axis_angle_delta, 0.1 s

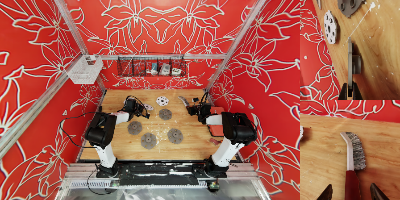R 468 -300 59, 83 19 -52, 22 -98 -1, 57. L 445 128 80, 63 -50 -59, -48 35 -81, 6. Camera -60 64 791, 64 1 -76, 0 -100 -1

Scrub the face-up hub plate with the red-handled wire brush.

right position: 0.0 0.0 0.0; gripper: 5.6
left position: 0.7 0.5 -0.2; rotation: 0.21 -0.41 0.89 2.3; gripper: 0.0
